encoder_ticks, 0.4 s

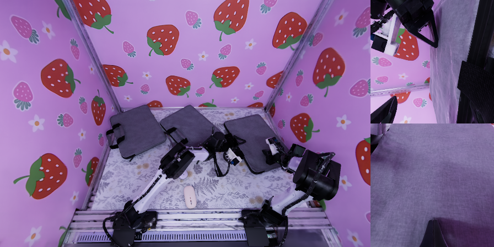R joints -35 96 35 8 -41 -42, 341 -412 46, 75 27 -61, 35 -93 2, 0. L joints -51 148 100 34 30 96, 362 -262 77, 16 -97 -20, -4 20 -98, 93. Camera -123 63 879, 64 0 -77, -1 -100 -1
1648,3140,2447,2139,1582,1567,0,1473,3728,3191,2431,2384,3145,93

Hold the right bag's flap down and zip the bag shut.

1648,3149,2440,2123,1601,1566,0,1479,3752,3209,2432,2398,3149,93
